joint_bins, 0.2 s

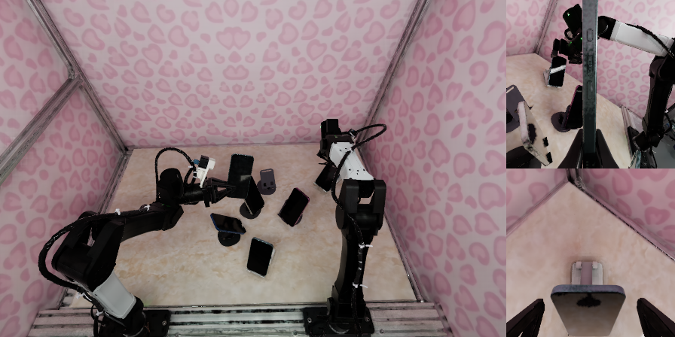R joints -2 124 110 -47 26 39, 528 -399 135, 41 -45 -79, -74 -67 0, 90. L joints -23 98 49 48 58 -30, 341 10 230, 18 -98 -2, -84 -16 51, 8. Camera -120 -64 882, 64 1 -77, -1 -100 -2

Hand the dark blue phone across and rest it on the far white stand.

127 129 126 132 128 127 255 128 128 128 128 128 128 0
